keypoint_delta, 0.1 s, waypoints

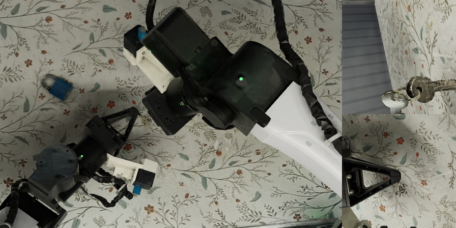R -2 581 112, -40 91 4, 70 28 66, 20. L -53 669 109, 64 31 71, -21 95 -23, 5. Camera 760, 3 99 16, 100 -3 0

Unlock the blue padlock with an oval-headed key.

R493518505500500494506502501 L501483505509462509503470503
